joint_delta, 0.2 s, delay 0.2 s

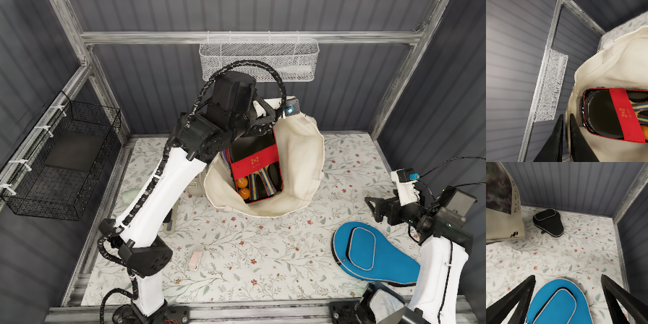R joints -40 51 46 -40 -44 -34, 263 -366 219, 83 23 -51, 26 -97 -1, 94. L joints -44 107 139 -53 -15 59, 381 -5 464, 82 -45 -35, -48 -23 -85, 8. Camera -137 53 865, 64 -2 -77, -2 -100 0

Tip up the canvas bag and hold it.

R500500500500500500501 L500498495501500500492
